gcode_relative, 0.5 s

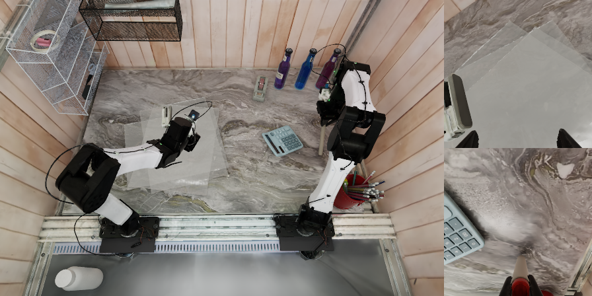R 363 -411 113, -11 2 -99, 1 -100 -2, 10. L 353 117 80, 77 -15 -62, -41 -86 -31, 69. Camera -165 -12 924, 46 -1 -89, -1 -100 0

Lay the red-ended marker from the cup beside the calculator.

T1 G91 G1 X24.7 Y0.4 Z-45.4 A-0.1 B0.9 C-0.2 S7.0
T2 G91 G1 X13.1 Y48.4 Z-7.1 A-7.3 B6.5 C13.9 S69.9
